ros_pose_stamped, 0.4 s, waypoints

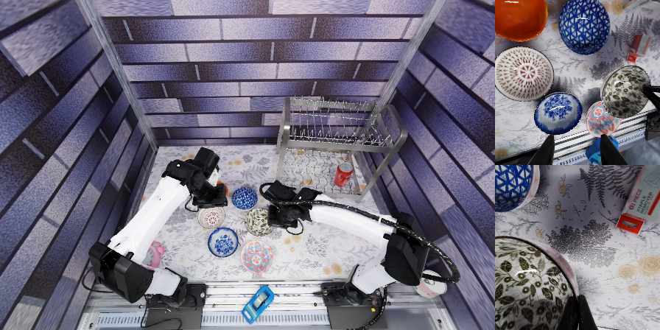R 217 -47 125, 20 22 -96, -8 -97 -24, 4. L 241 153 228, 15 -30 -94, -9 -95 29, 42. Camera -130 56 884, 64 0 -77, -1 -100 -1
right_pose: {position: {x: 0.2173, y: -0.0471, z: 0.1251}, orientation: {x: -0.988, y: 0.049, z: -0.093, w: 0.115}}
right_gripper: {position: 0.0045}
left_pose: {position: {x: 0.2411, y: 0.1535, z: 0.2283}, orientation: {x: 0.985, y: -0.035, z: 0.083, w: 0.149}}
left_gripper: {position: 0.0421}

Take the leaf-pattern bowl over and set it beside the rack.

right_pose: {position: {x: 0.2350, y: -0.0023, z: 0.1588}, orientation: {x: -0.983, y: 0.063, z: -0.106, w: 0.135}}
right_gripper: {position: 0.0000}
left_pose: {position: {x: 0.2414, y: 0.1533, z: 0.2280}, orientation: {x: 0.985, y: -0.035, z: 0.084, w: 0.149}}
left_gripper: {position: 0.0416}
